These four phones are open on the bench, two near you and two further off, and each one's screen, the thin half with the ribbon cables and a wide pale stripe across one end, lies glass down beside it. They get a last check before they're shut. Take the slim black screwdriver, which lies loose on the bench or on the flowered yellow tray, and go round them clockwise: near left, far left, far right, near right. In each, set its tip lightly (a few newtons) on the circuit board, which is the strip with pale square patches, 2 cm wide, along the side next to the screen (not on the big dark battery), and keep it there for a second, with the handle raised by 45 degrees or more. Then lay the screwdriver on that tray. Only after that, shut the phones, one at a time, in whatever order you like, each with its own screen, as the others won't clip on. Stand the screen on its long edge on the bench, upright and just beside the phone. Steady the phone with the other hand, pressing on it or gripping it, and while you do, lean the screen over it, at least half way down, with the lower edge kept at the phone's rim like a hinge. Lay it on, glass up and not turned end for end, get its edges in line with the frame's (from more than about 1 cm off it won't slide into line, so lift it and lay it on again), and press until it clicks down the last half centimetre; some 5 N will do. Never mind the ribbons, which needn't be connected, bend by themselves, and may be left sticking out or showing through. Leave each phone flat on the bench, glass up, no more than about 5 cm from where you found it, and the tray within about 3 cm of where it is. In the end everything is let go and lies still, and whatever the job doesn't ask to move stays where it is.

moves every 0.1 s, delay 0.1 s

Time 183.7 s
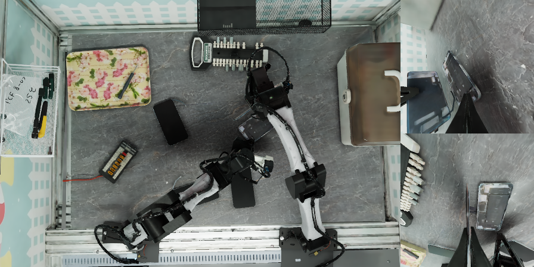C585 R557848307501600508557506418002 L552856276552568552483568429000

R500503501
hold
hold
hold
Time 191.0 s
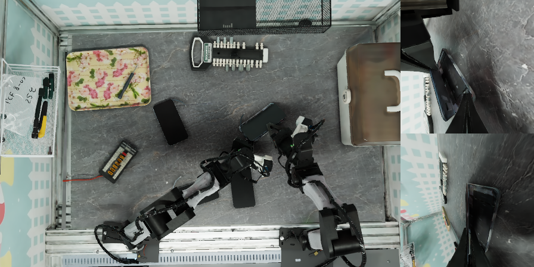C585 R567856294459560569534580450002 L552860276551569551483567428000

R499495501 L471555478487501518500
R499496501 L471556478487501519500
R499496502 L471556478487501519500
R499496502 L471555478487501518500
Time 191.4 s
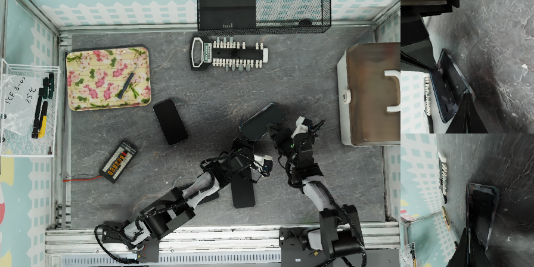C585 R567856293459561568533580449002 L552860276551569551483567428000

R499496502 L471555478487501518500
R499496502 L471556478487501518500
R499496502 L471556478487501518500
R499497502 L471555478487501518500
R499496502 L471556478487501519500
R499497502 L471555478487501519500
R499497502 L471555478487501518500
R499497502 L471556478487501518500
R499497502 L476546481489501515500
R500497502 L481536485492500512500
R500497503 L488517490495500507500
R500497503 L495499496499500502500
R499497502 L498484498502500498500
R500497502 L501469501504499494500
R500497503 L489474487499500495500
R501497503 L480480474494500495500
R500497502 L473488479483498495500
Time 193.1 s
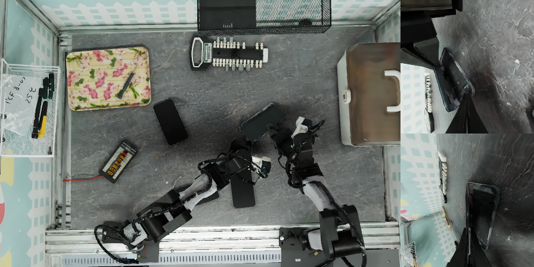C585 R567856293458561568533580449002 L549858273551569551483566427000

R500497502 L475493491473495494500
R500497502 L481491515467490491500
R500497502 L486488528465486489500
R500498502 L502484536465485487500
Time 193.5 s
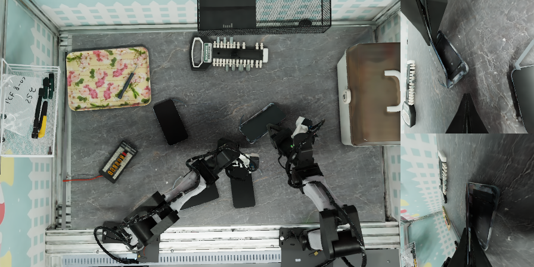C585 R567856293458560568533580450002 L539856275551577538494547412000

R500498502 L513493534463486488500
R501498502 L524503533462488489500
R501499501 L531505532463489489500
R500499501 L533503532470491489500
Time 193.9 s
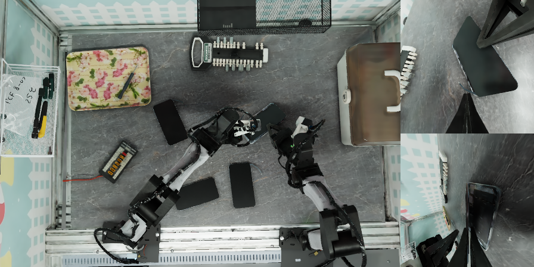C585 R567855294458560568533580450002 L544852293557579524515519403000

L532500531476493490500
L523505518483496493500
L517509509488498496500
L508518493490499500500
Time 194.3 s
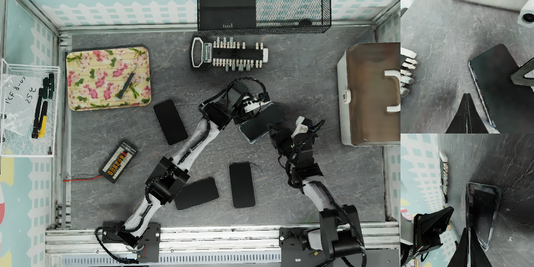C585 R567855294458560568533580450002 L554852306563577514524498403000

L506521487492500501500
L504520484493501502500
L504521483494502502500
L505516487496503502500
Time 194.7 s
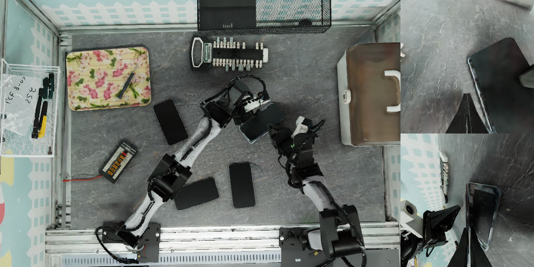C585 R567855294458560569533580450002 L553857305561578510527491404000

L506513488497503501500
L506509490498503500500
L506506491498503500500
L506505492498503500500
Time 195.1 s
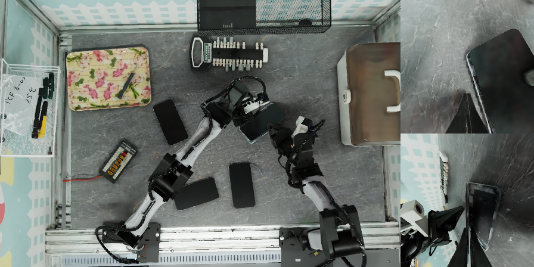C585 R567855294458560569533580450002 L553860304560579509527490404000

L507503493499503499500
L506503493
L505501496
L503500498
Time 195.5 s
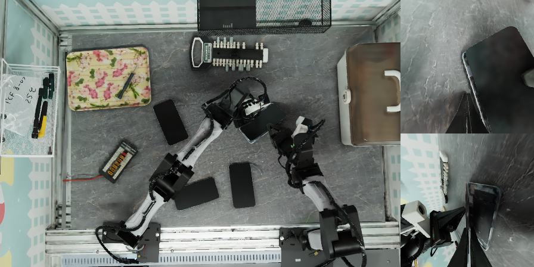C585 R567855294458560569533580450002 L554861302560579507526488404000

hold
hold
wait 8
R500499500500500500514
R500499500500500500506
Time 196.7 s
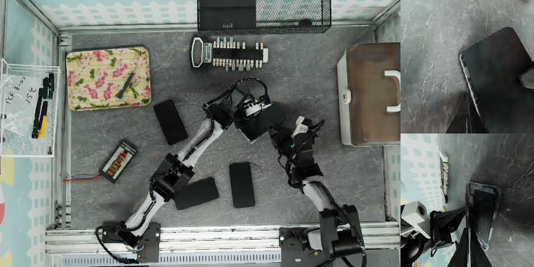C585 R567855294458560569533580450003 L555861302561579506525488404000

hold
hold
hold
hold
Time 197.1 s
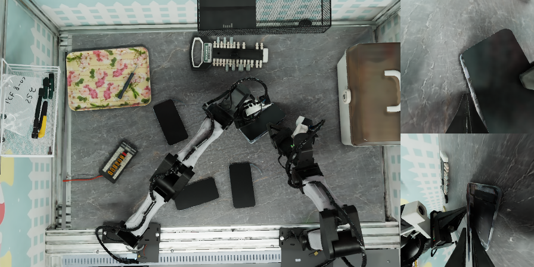C585 R567855294458560569533580451006 L555861302561579506525488404000

hold
R500500500500500500519
R500500500500500500519
R500501500500500500511
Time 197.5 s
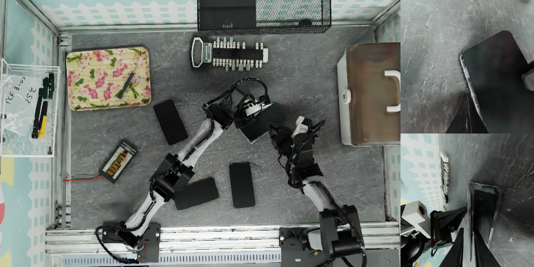C585 R567855294458559569533580451019 L555861302561579506525488404000

hold
hold
hold
R503509494494500497500
R505518488489500494500
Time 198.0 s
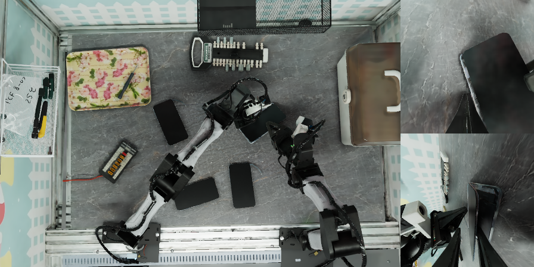C585 R567855294458560569533580451025 L555861302561579506525488404000

R505511491487500492500
R504502495487500491500
R503495500489501490500
R502495499489500490500
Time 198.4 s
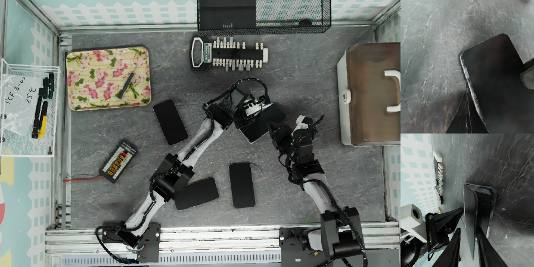C585 R568855294461567564537575445025 L555861302561579506525488404000

R503508492486500489500
R505518487483500489500
R506524484482501489500
R506528483481501489500
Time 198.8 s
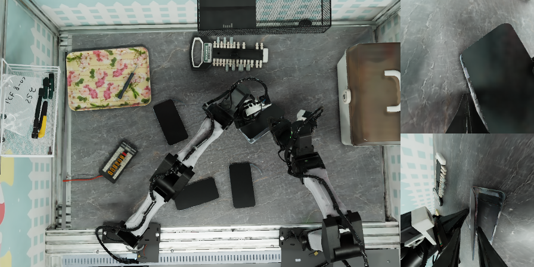C585 R568851296467573560543568441025 L555861302561579506525488404000

R505528484481501490500
R505526485482500490500
R503520487486500492525
R502516489489500493525
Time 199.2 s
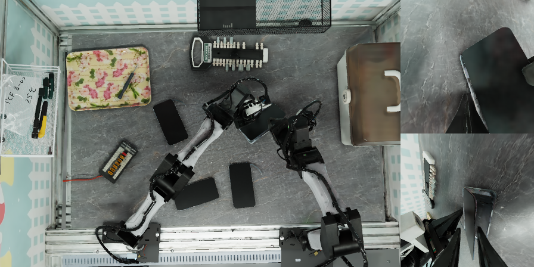C585 R569853295472581551547558434031 L555861302561579506525488404000

R504517484489500494522 L496501497498500502500
R505519481488500495510 L494503494496501503500
R506505484490501496505 L490492500497501503500
R505489489493502497500 L488480506499501501500
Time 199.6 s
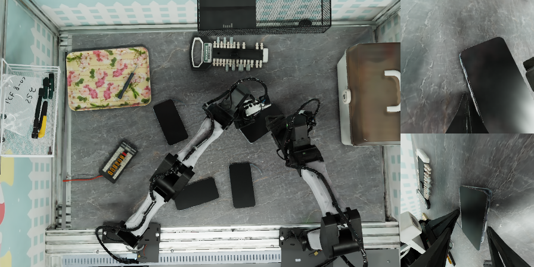C585 R569854293474584547549553431059 L554861301560580505524488404000

R496479507501503498500 L483468509
R488476521507503499500 L475462508501499499500
R481493520505502499464 L478465504
R478511516500501499464 L485463501
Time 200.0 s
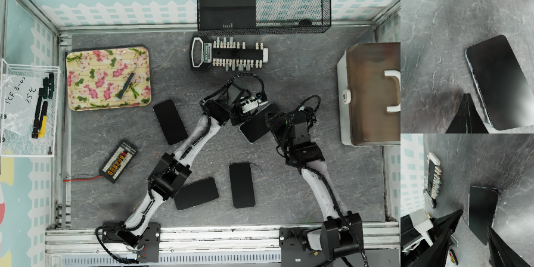C585 R567846297475582551549556434051 L550858304558581505525488404000

R486532504494502497460 L494466498502501497500
R495544495489502496476 L497473496501501497500
R502540489489502496490 L497477497
R504537487490502496500 L497478497
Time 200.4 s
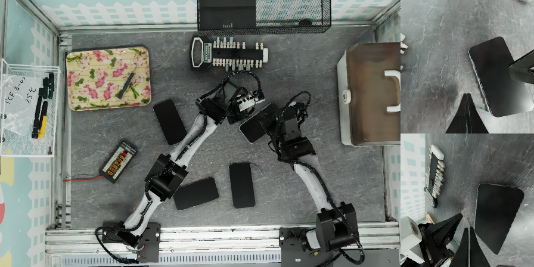C585 R562850300475583550550555434000 L548855304559581506525488404000

R504530488492502497500 L497477497
R504527488492502497500 L497478497
R504525489493502497500 L498480498
R504523489493502497500 L498486500
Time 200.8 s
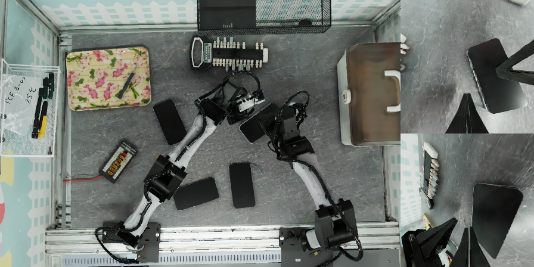C585 R562852300475584549551554433000 L548852304560580506525488404000

R504523489493502497500 L498495500
R504524489493502497500 L499503499
R503521490493502497500 L499505499
R502513492495501498500 L500504499
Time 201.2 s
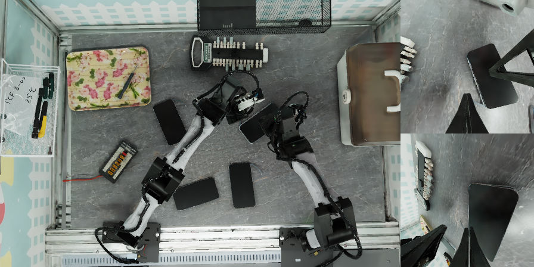C585 R563856298477586546551551430000 L547848304561579506525489404000

R501504496 L500504500
R501501497 L500503500
R501501498 L500503500
R500500498 L500503500
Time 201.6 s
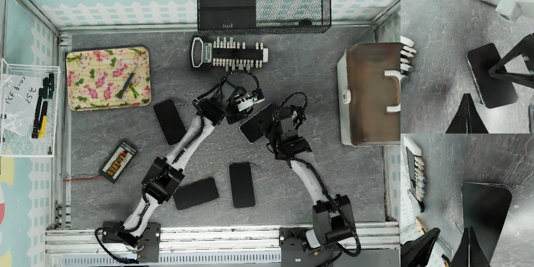C585 R563858297478587544551548429000 L547849304561579506525488404000

L500503500
L500503500
L500503500
L501503500
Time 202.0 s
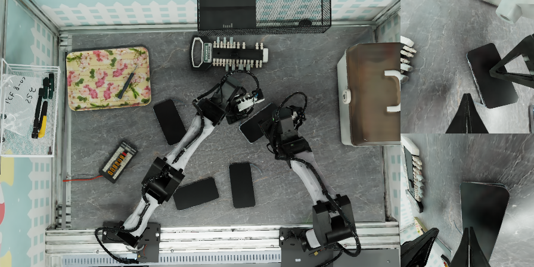C585 R563859296478588543551548428000 L547849304561579506525488404000

L500503500
L500503500
L500502500
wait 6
R500502500
R500505500499500500500
R501509499498500500500
R501512499497500499500
R501516498496500499500
R501518497496500499500
R501519497495500499500
R502519496495500499500
R503521493494500498500
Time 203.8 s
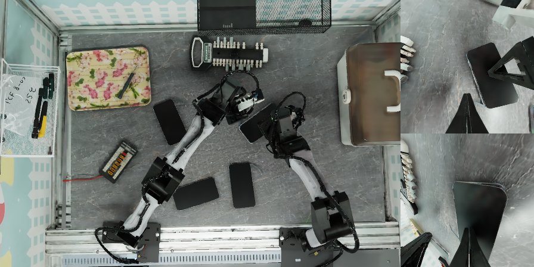C585 R564862295479589540551545427000 L547849304561579506525488404000

R505523489492500497500
R507526485490501496500
R508528481489501496500
R510531477487501495500
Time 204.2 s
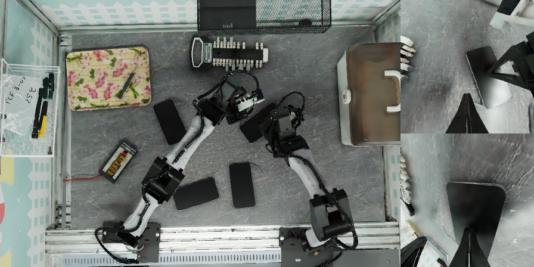C585 R564865295480590538551543426000 L547849304561579506525488404000

R510533475486501494500
R512537471484501494500
R513541468483501493500
R515546464481501492500
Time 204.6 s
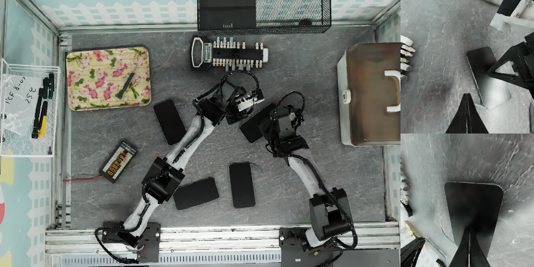C585 R564865295480590538551543426000 L547849304561579506525488404000

R517551460478501491500
R518554458477501491500
R518557456476501490500
R518556455476501490500
R519556454476501490500
